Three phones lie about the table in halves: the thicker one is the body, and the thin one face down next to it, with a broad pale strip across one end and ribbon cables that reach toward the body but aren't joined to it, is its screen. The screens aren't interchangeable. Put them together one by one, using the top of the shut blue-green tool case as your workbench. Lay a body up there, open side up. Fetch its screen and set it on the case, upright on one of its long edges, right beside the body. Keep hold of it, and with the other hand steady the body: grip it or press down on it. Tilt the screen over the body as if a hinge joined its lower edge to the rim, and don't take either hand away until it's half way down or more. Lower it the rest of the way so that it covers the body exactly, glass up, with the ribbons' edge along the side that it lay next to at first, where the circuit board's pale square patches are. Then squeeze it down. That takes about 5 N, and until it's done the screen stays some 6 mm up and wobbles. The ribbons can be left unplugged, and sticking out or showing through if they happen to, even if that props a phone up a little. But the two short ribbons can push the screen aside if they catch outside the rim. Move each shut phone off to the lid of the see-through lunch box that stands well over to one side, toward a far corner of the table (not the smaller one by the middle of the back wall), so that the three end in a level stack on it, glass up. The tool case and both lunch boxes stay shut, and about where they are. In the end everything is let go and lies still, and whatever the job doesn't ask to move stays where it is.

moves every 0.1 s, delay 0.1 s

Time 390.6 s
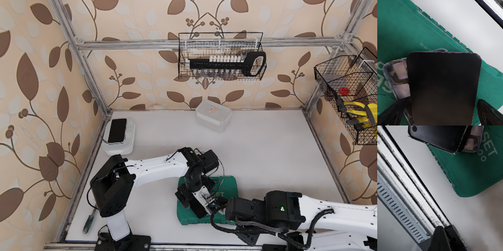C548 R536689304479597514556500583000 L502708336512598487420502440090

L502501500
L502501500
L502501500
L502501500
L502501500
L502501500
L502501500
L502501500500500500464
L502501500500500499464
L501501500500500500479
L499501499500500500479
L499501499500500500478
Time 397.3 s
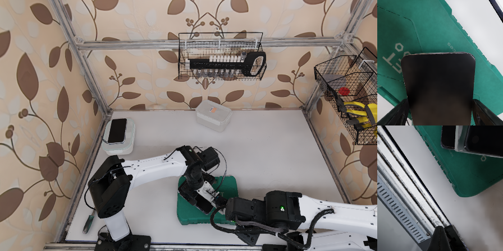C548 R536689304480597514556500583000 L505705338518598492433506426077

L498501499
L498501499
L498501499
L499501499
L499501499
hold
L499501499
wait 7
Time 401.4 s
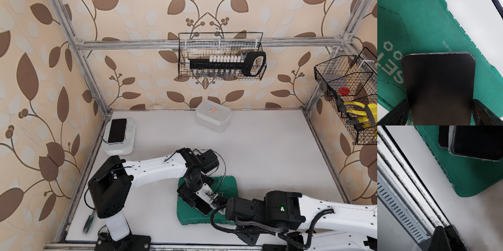C548 R536689304480597514556500583000 L503707337516598492433505426077

L489514496498500506490
L487517495498500508490
L487519495498500508490
L486520495497500509490
L486522494497500509490
L485523493497500510490
L485523494497500509490
L485523494497500509490
L485523494497500509490
L485522494497500509490
L485522494497500510490
L485522494497500510490
L485523493496500510490
L485523494497500510490
L494508497499500503490
L503493500501500497490
L506489501501500495490
L508485502502500494490
L503493500501500497515
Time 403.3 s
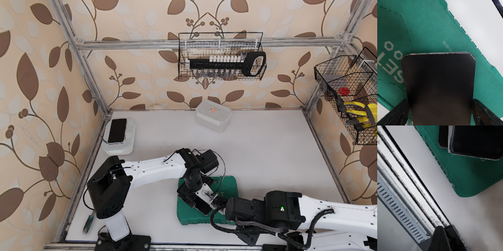C548 R536689304480597514556500583000 L503707337517598492434506425077

L500500499499500500515
L501497500500500500513
L501493500500500499500
L502488500499501498500
L504482500499501496500
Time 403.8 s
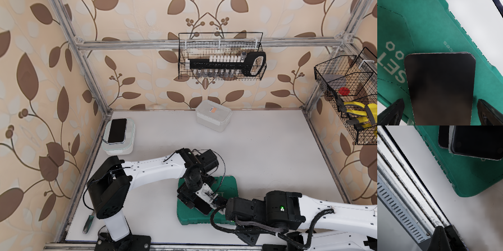C548 R536689304480597514556500583000 L503707338517598492434506425091

L503481499496501494500
L502480498492501492500
L499484500490500491500
L499487502489500491500
L499490502489500491500
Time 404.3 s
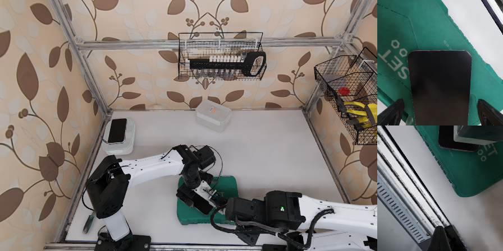C548 R536689304480597514556500583000 L503705338522597486435504424091

L499491502492500493500
L499493502495500495500
L500494500497500497500
L501495498497501498500
L501495498
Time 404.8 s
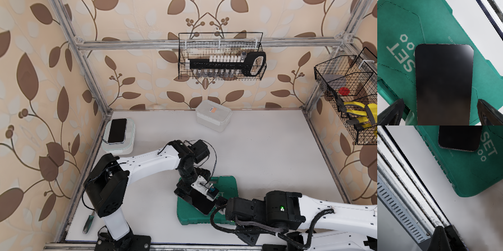C548 R536689304480597514556500583000 L502704340527594481438502422091

L501495498
L501495499
L500495499
L501496499
L502496500
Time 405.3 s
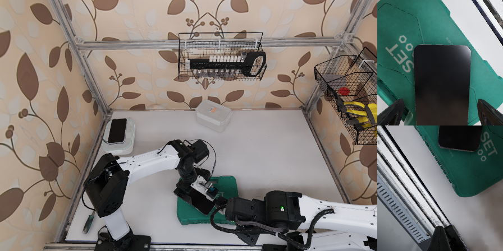C548 R536689304480597514556500583000 L502704339528594479437501422091

L502497500
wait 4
L496500499501500501500
L492500498501500502500
L493502499500500503500
L494503501500500504500
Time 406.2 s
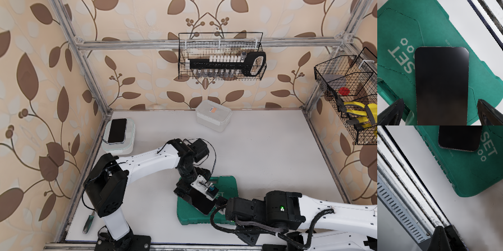C548 R536689304480597514556500583000 L502703339528593478437501423091

L495507502500499503500
L497511503500498503500
L497511503501498503500
L497513503501498502500
L497514502
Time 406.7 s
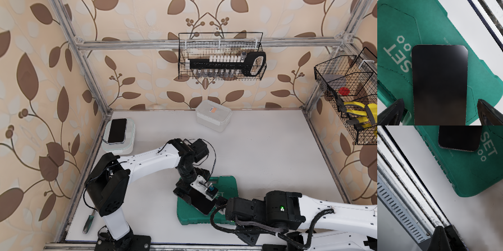C548 R536689304480597514556500583000 L501704339527594477437499422091

L496517502501498502500
L497515502501498502500
L498515502
L499515502502499501500
L499513502
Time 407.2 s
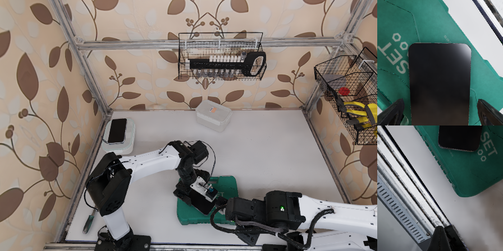C548 R536689304480597514556500583000 L501706339527594477437499422091

L499511502
L499508502
L498508501
L497508500
L497508500
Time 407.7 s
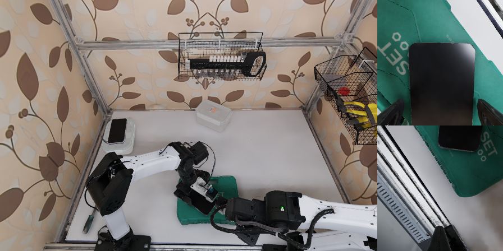C548 R536689304480597514556500583000 L501708340528594478437501422091

L497507500
L498505501
L499502501
hold
hold
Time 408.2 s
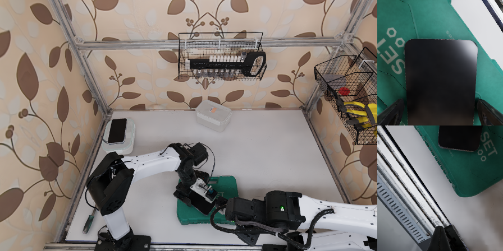C548 R536689304480597514556500583000 L501709340527594479438500422091

L499501500500499500464
L499501500500500500464
L498501499499500501479
L499501498499500500478
L499501498499501500478
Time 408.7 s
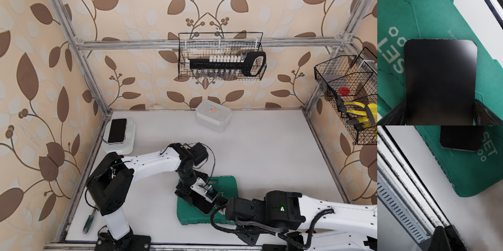C548 R536689304480597514556500583000 L501709340527594479438500421078

L499494499500501499490
L500487500501501498490
L498474500500500497490
L497461499500499497490
L495444503500496495490
L496429508502493492490
L488437520503484492490
L479451527502476493490
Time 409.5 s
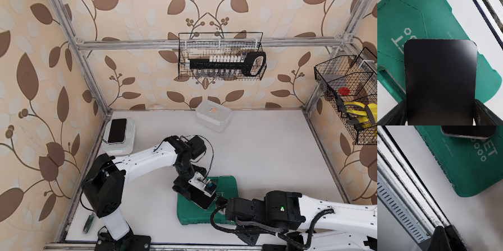C548 R536689304480597514556500583000 L499698342528594481442501419078

L466470537501466494490
L461478545501460494490
L457484549501457495490
L457488551502456495490
L458488556503455495490
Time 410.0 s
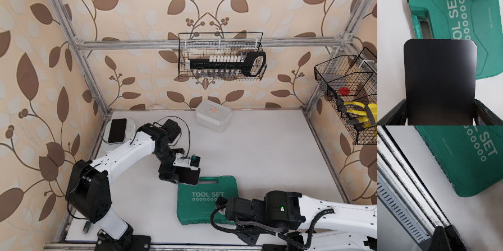C548 R536689304480597514556500583000 L482692357534594495486500401078

L458486559504454495490
L457483561506454495490
L456483562506454495490
L456483563507453496490
L454482565507453496490
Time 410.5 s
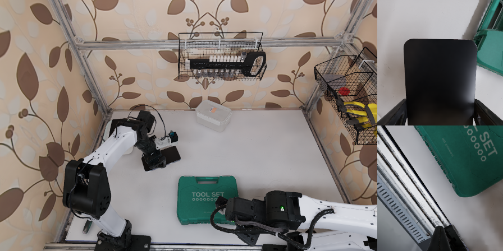C548 R536689304480597514556500583000 L462694375531594514545498411078

L453481564508452496490
L451480565508452497490
L450480563508452497490
L450480562508453498490
L453481556507456498490
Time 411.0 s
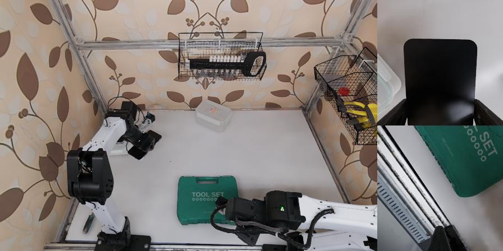C548 R536689304480597514556500583000 L443694394517595527587498452078

L455482551507459499490
L461482545507465500490
L464482540506469500490
L470482534506475501490
L475482529506479501490
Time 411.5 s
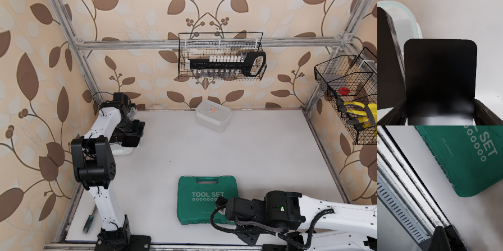C548 R536689304480597514556500583000 L427695411502595532600498498078

L484486521506486501490
L491489517505492501490
L495488514505495501490
L495485513506497501490
L496482513507498501490
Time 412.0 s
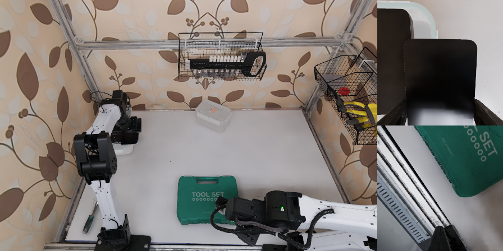C548 R536689304480597514556500583000 L425697413499595530600499509078

L496480512508499501490
L496480512508499501490
L496480512508499501490
L496480512507499501490
L497483510507500501490
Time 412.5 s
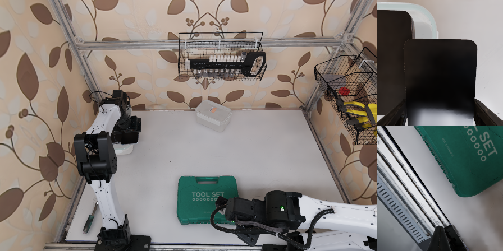C548 R536689304480597514556500583000 L424696414498595531600498510078

L497488507505500501490
L498494502
L499495500
L500496500
L500496500
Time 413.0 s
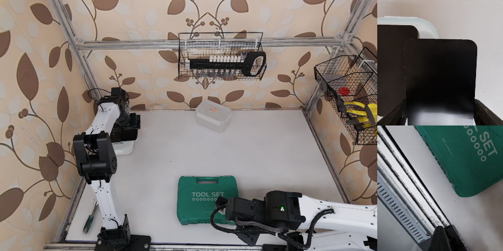C548 R536689304480597514556500583000 L424693416497594535599499510078

L500496499
L500498499
hold
L500503499
L500503499
